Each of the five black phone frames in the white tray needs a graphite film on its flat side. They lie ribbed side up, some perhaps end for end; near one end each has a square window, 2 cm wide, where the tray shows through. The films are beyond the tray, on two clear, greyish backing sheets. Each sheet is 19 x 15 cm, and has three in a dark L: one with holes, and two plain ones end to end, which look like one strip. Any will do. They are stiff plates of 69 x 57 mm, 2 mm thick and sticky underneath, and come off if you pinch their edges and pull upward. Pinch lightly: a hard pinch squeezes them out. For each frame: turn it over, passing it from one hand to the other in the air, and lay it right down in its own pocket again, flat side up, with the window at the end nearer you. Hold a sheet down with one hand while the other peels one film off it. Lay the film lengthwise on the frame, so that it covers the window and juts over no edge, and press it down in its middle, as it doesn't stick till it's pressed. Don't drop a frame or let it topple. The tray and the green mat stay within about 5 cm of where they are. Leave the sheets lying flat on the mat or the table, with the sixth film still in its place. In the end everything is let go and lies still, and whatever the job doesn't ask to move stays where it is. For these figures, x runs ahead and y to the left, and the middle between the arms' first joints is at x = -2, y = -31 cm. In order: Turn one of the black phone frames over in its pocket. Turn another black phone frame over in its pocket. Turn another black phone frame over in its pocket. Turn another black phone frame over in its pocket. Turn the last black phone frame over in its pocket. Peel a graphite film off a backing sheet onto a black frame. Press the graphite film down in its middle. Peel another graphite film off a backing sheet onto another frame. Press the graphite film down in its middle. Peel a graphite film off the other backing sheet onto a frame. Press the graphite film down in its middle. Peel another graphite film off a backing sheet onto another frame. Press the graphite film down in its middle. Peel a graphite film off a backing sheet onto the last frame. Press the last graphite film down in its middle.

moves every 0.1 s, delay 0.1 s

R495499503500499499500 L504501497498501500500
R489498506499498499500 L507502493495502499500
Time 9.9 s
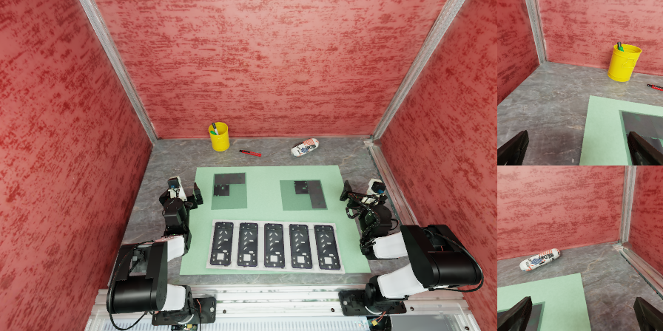C552 R599686368513504599598512487095 L431690371483522596598497518095

R473494514499494496500 L517505484488504499500
R460490520498493494500 L527507475482506498500
R445485523498490491500 L538513466474508497500
R437485522496490489500 L540521460467508497500
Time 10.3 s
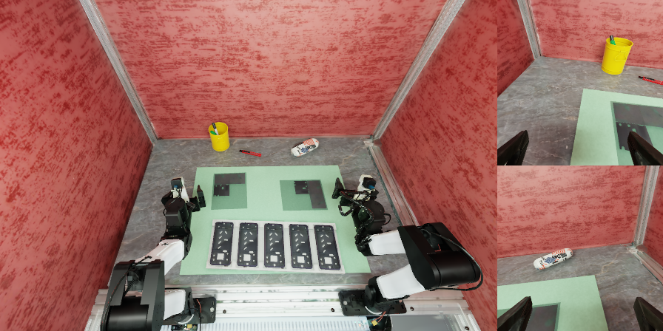C552 R585683373501504600600509498095 L439688365490531595599498512095

R432484516496490488500 L540529454462507497500
R430483511496491487500 L539536449458506497500
R428481502497491486500 L537539444456506498500
R428480496497491485500 L536537442456506499500
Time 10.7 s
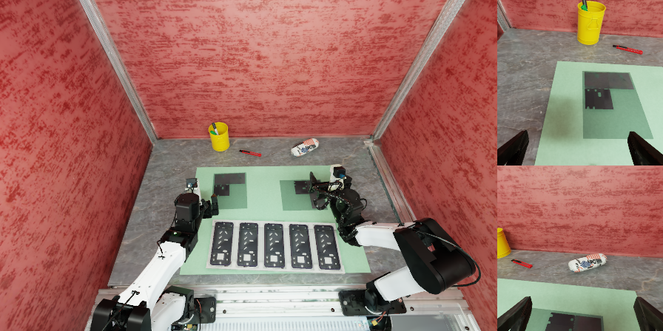C552 R558677377484507599599498516095 L455691355503558581600496500095

R429478488498491485500 L533532442459505499500
R431475483499491485500 L531529444461505500500
R442476480500493486500 L523530451467503500500
R452477479501495487500 L516529459473502500500
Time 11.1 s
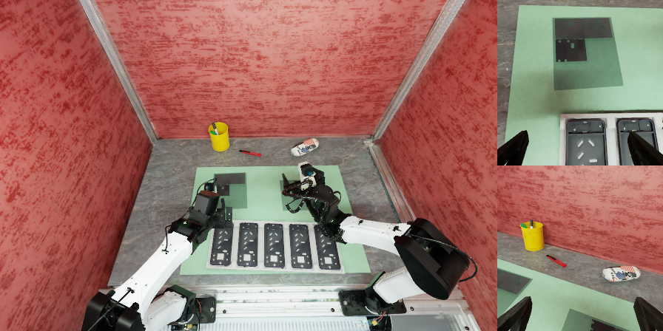C552 R531670371469510595594486532095 L468697341510582557599493492095

R472483485500498490500 L506530471482500500500
R486487491501500493500 L502529481488499500500
R498490497501502496500 L500526488493499500500
R503490501501503498500 L500525490495499500500
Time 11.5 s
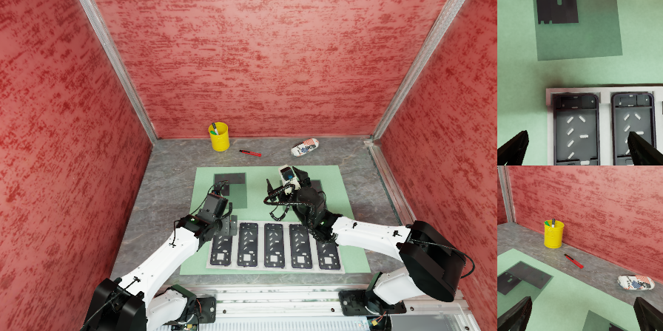C552 R522668367465513593591479537095 L469703335510588546599493493095

R504488502502503500500 L501516494497500500500
R503486502502503501500 L501509496
R502486501503502501500 L501506497
R502485502503502501500 L500506495
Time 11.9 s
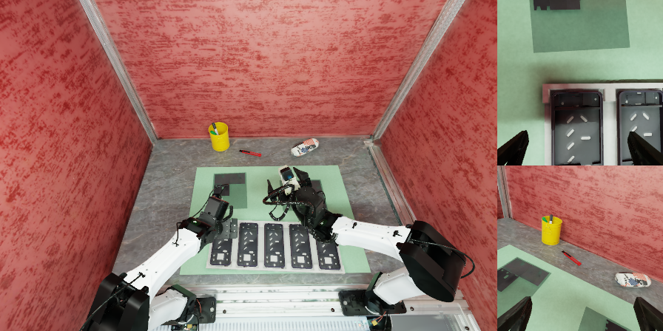C552 R523669367467515593591477536095 L469707335510589545600492493095

R502486501503501501500 L500507494
R501490500 L499507493497500501500
R501496500 L499507494497500501500
L499505495
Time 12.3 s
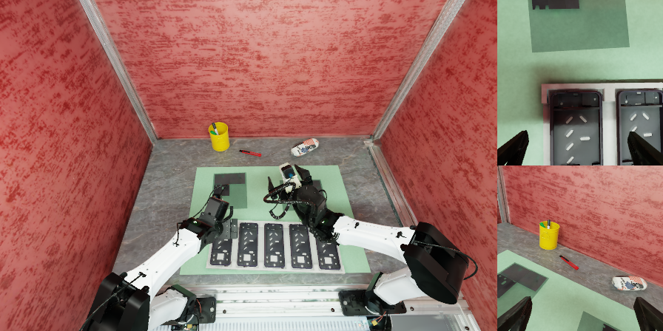C552 R523665367468512594591477534095 L470708334510589544599492493095

L499503497
L500501498
L499501498
hold
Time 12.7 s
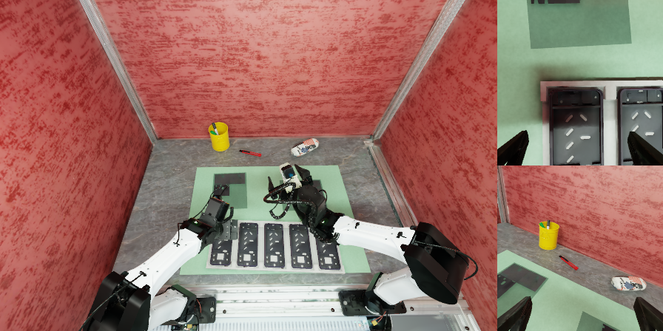C552 R523665367468512594591477534095 L470709334510590544600493493095

hold
hold
hold
hold
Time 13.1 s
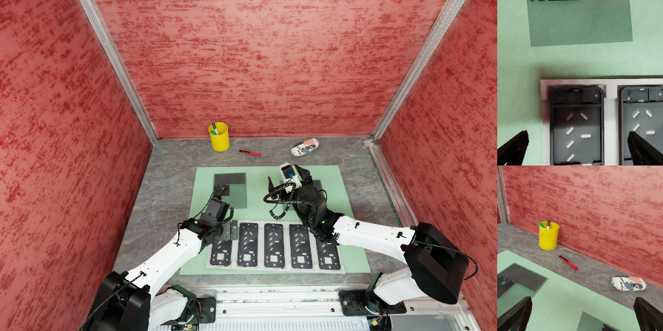C552 R523665367468512594591477534095 L469709333509590543600493494095

hold
L501501499
L502502497499500500500
L504506492497499501500
L506509488496499501500
L504511488495499502500
L501512490496498503500
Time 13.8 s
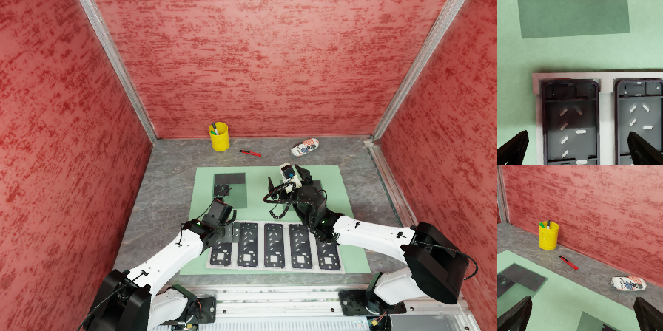C552 R523665367468512594591477534095 L472710331510591540599492493095

L498512494496498503500
L496513495496498504500
L495514496495498505500
L495513497495499505500
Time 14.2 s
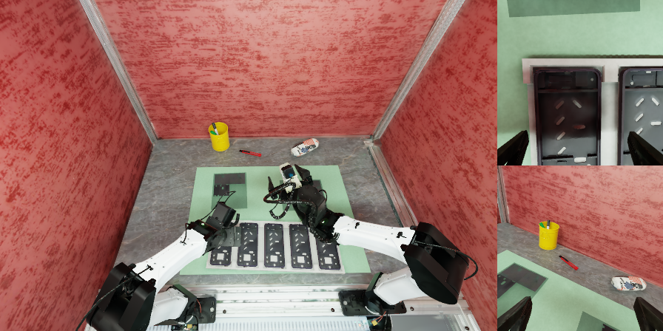C552 R523665367468512594591477534095 L472714328507593535600494494095

L495511498496499504500
L495509498497499504500
L496507499498499503500
L496508498497499504500
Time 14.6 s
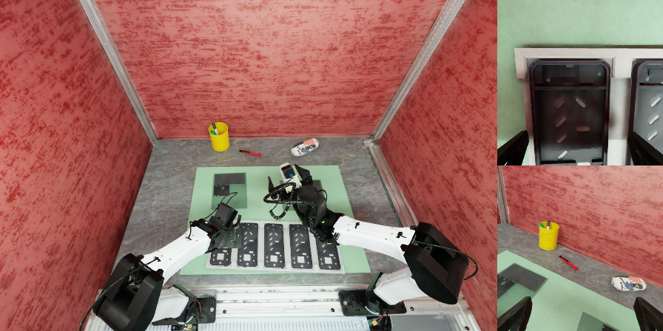C552 R523665367468512594591477534095 L471718326504595530600497494095

L496507499498499503500
L496506499498500503500
L496505500499500503500
L496504500
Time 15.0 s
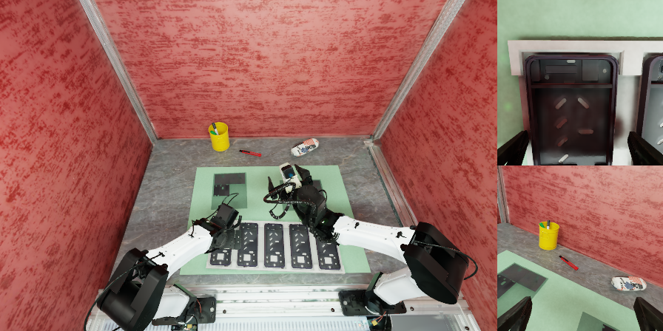C552 R523665367468512594591477534095 L471720325502596526600499494095

L497502500
L497501501
L497500502
L497500502500500502494
L497500501500500502494
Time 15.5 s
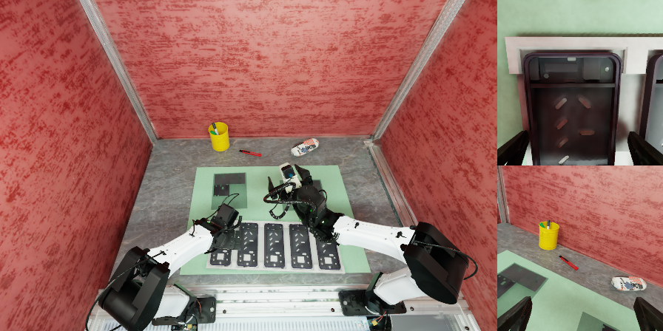C552 R523665367468512594591477534095 L470721325502597526600499495094

L498500501500500502488
L498499502501500501488
L499499501501500501488
L500499501500500500488
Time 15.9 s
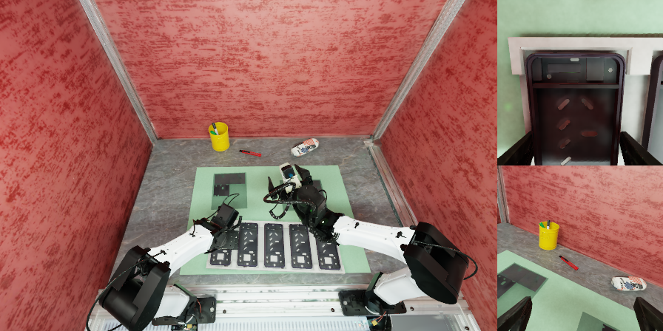C552 R523665367468512594591477534095 L470721325500597526600501495077

L500500501500500500488
L501500501500500500490
L501499501500500500494
L501500500500500500494
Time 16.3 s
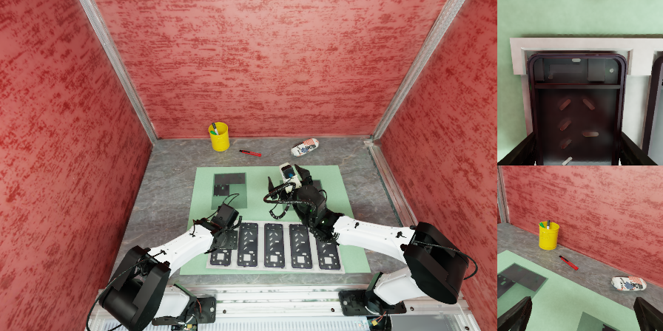C552 R523665367468512594591477534095 L470721325500597526600501495074

L501499501500500500494
L501499501500500500504
hold
hold
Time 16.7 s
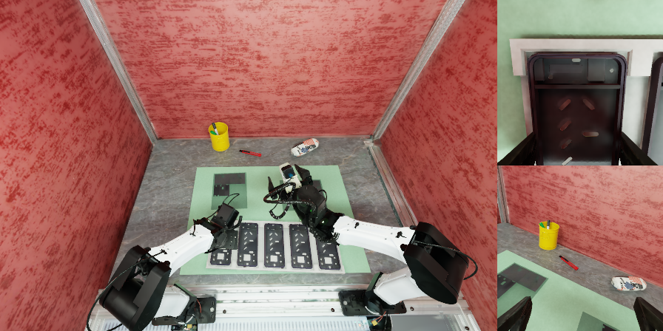C552 R523665367468512594591477534095 L470721326500597526600501495074

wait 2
L500496500
L501492500
R496502494 L501481501
R492503488500499501500 L501471501
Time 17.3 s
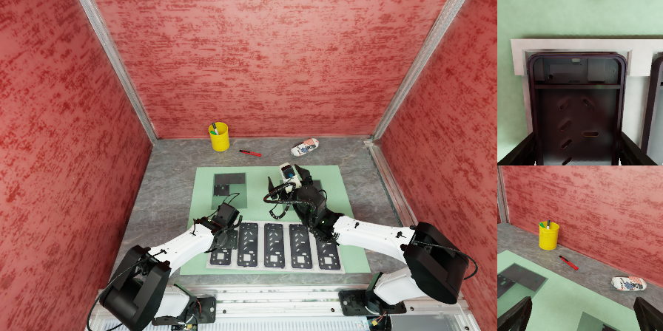C552 R523665367468512594591477534095 L470720326500597525600502495074

R481507472501498502500 L500463501
R474510460502497503500 L499461498
R466512447503497504500 L495462501500494498500
R464512442503498505500 L492463504500489497500
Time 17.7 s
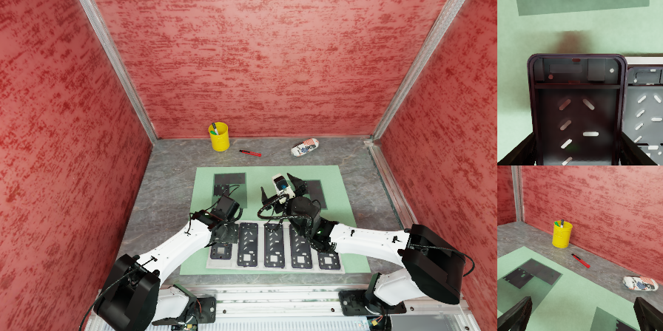C552 R513670354460511591588476542095 L471708328501596528600500495074

R463510440504499507500 L488456515500478493500
R465509441504500508500 L485447524501468490500
R466509442504501508500 L485444528502463488500
R466508442504501509500 L487448526500462487500
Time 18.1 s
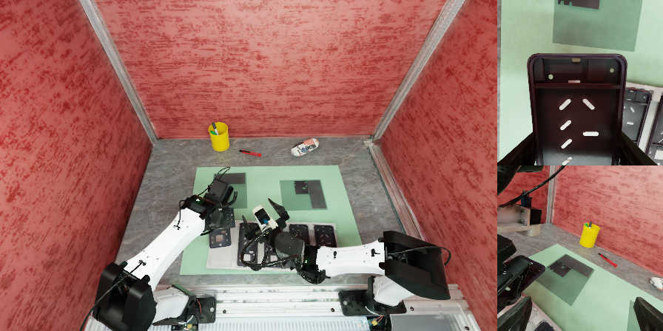C552 R498675333451508587584476549095 L468693336501595532599494516074

R467504448504502509500 L490467514497470489500
R467498454504502511500 L492479507496477492500
R474492473503503510500 L495493498495486495500
R479491488502504508500 L497499496496491496500
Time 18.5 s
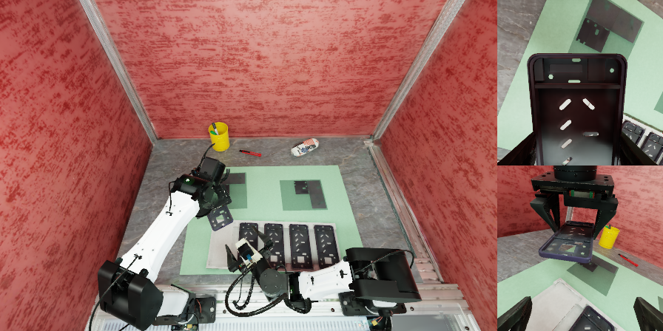C552 R485682314446503584582478553095 L466680343500594534589484542074

R486490505501504506500 L498501496497495497500
R490491514501504504500 L499501498498497497500
R494494515500504502500 L500500499499498498500
R495496513 L500500500499498498500
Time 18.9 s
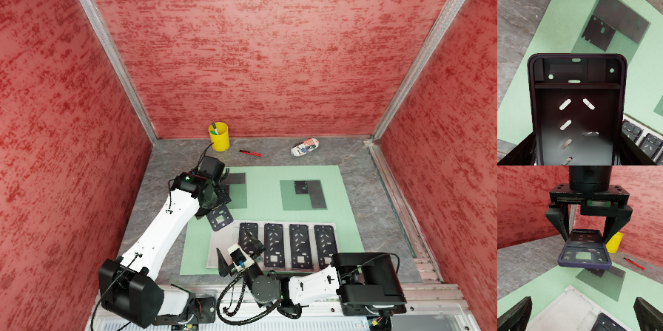C552 R480680313447499585584481552095 L466680342500595532587484547074

R495497507
R496499504
R497500503
R498500503
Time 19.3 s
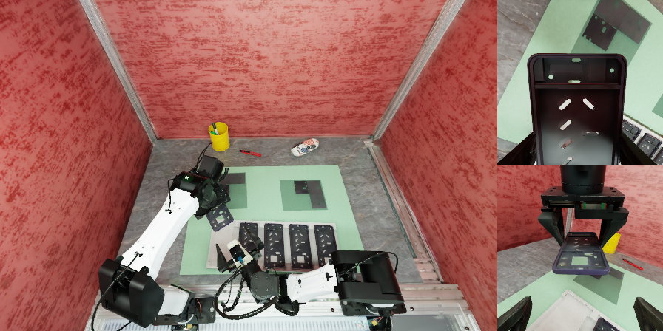C552 R480679315449499586585482550095 L466680342501595531586484548074

R498500503
R498500502
R499501501
hold
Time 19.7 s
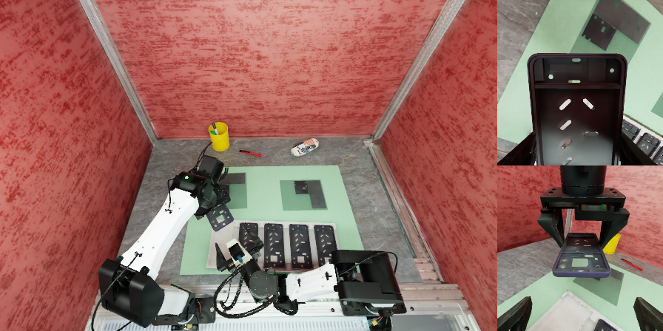C552 R479679315449499586585482550095 L466680342501595531586483548074

hold
hold
hold
hold
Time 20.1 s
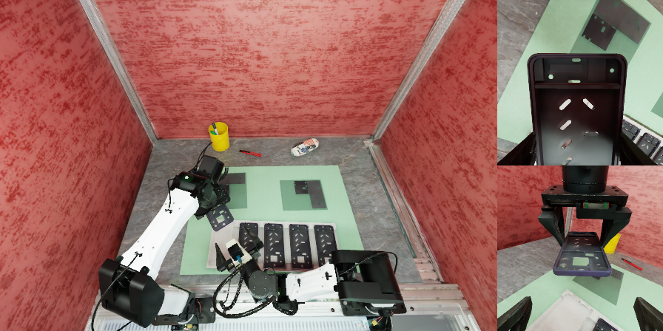C552 R479679315449499586585481550095 L466680342501595531586483548074

hold
R499499502
R498499503
R495499507
R493499510
R490499514
R489498515500499501500
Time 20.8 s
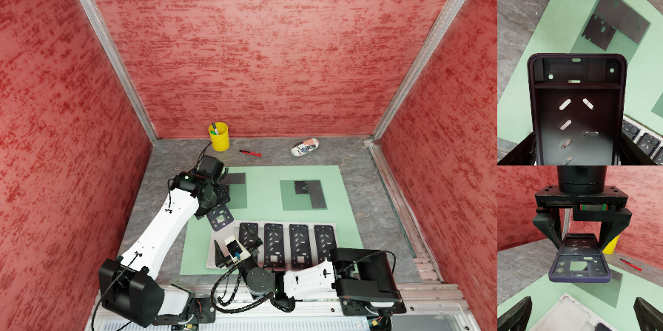C552 R478679318451499587586482548095 L466680342501595531586483548074

R488498515
R489499512
R490500509
R491500507499498501500
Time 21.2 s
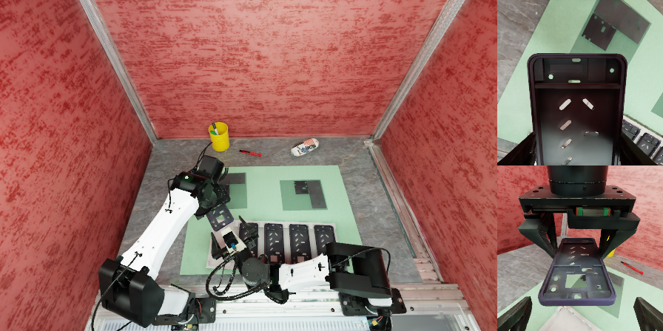C552 R475678324451498587586483548095 L466680342501595531586483548074

R492500506
R493500506
R494500505
R494500504
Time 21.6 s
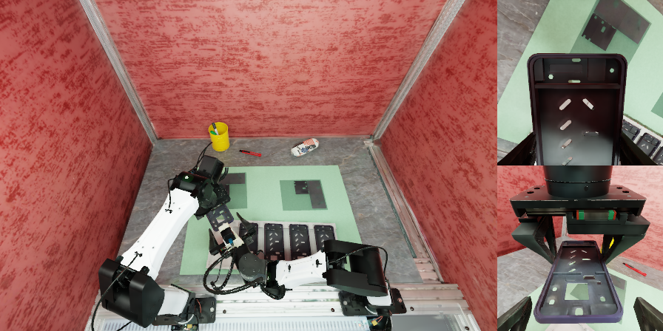C552 R473678326451499587586484548095 L466680342501595531586483548074

R494500503
R495500502
R497500501
hold
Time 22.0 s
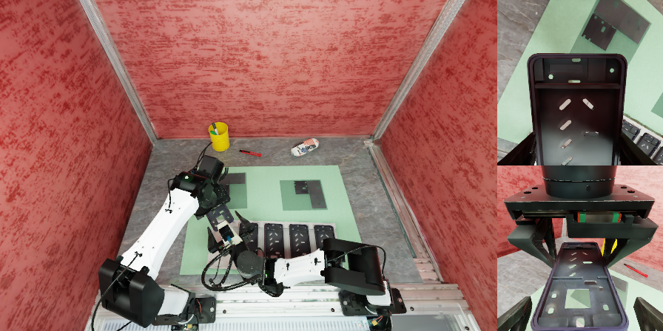C552 R472678328451499587586484548095 L466680342501595531586483548074

hold
hold
hold
hold
hold
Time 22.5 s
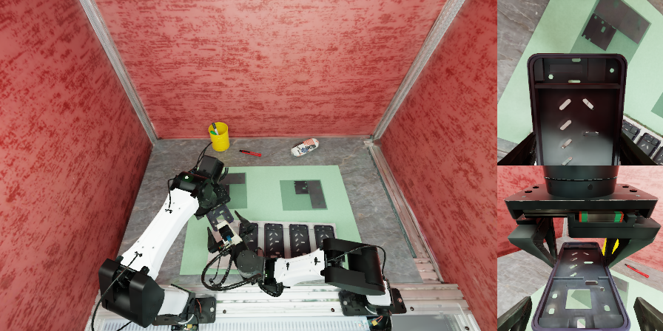C552 R472678328450499587586484549095 L466680342501595531586483548074

hold
hold
R500500500500500500494
R500500500500500500494
R500500500500500500488
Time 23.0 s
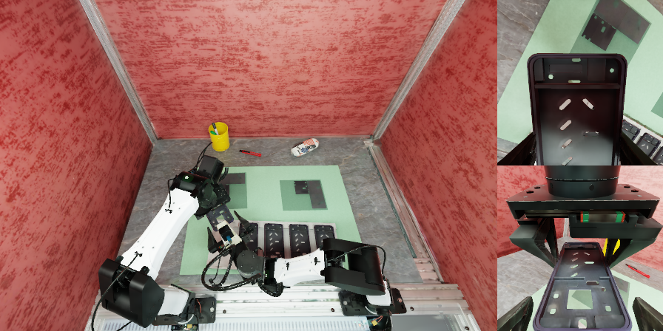C552 R472678328450499586585484549089 L466680342501595531586483548074

R500500500500500500488
R500500500500500500488
R500500500500500500488
R500500500500500500488
